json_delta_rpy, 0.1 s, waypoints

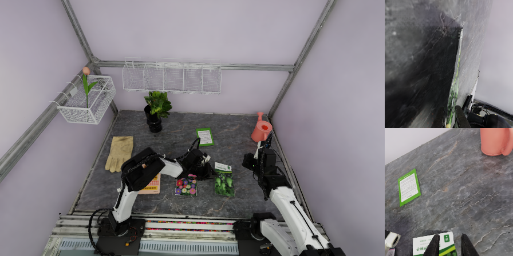R 296 -282 158, 80 6 -60, -21 -91 -37, 24. L 249 -133 34, -2 -87 -49, 1 -49 87, 9. Camera -127 2 867, 65 0 -76, 2 -100 2

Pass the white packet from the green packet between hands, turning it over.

{"right": {"position": {"x": 0.0, "y": 0.0, "z": 0.1}, "rotation": {"roll": -0.3, "pitch": -0.2, "yaw": -0.1}}, "left": {"position": {"x": -6.1, "y": 10.6, "z": -10.2}, "rotation": {"roll": 12.0, "pitch": 0.1, "yaw": -0.4}, "grip": 0.24}}
